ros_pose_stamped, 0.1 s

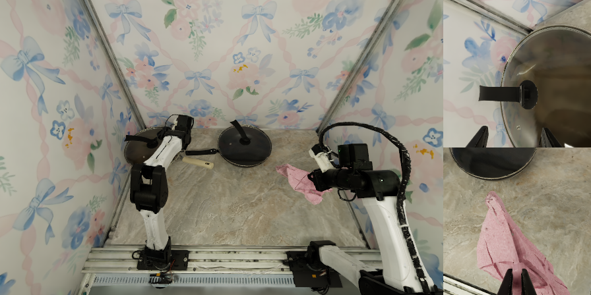R 232 -264 289, 53 19 -82, 34 -94 0, 9. L 499 363 202, 50 71 -49, 5 -59 -81, 54. Camera -118 78 882, 63 -1 -77, 1 -100 1
right_pose: {position: {x: 0.2322, y: -0.2640, z: 0.2885}, orientation: {x: -0.941, y: -0.162, z: -0.293, w: 0.052}}
right_gripper: {position: 0.0085}
left_pose: {position: {x: 0.4990, y: 0.3633, z: 0.2025}, orientation: {x: -0.859, y: 0.096, z: -0.240, w: 0.443}}
left_gripper: {position: 0.0536}

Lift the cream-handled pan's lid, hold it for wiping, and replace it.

right_pose: {position: {x: 0.2319, y: -0.2638, z: 0.2883}, orientation: {x: -0.941, y: -0.163, z: -0.292, w: 0.053}}
right_gripper: {position: 0.0000}
left_pose: {position: {x: 0.5017, y: 0.3758, z: 0.1831}, orientation: {x: -0.859, y: 0.107, z: -0.212, w: 0.453}}
left_gripper: {position: 0.0541}
